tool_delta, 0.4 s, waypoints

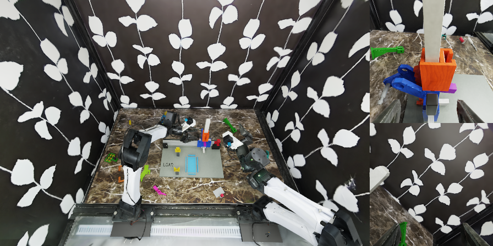R 240 579 433, -19 -10 98, 67 -74 5, 70. L 71 737 513, 95 31 -4, -1 -10 -99, 65. Camera 883, 1 77 63, 100 -1 0

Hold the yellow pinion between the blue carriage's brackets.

R500500500500500500499 L514506492497505504501
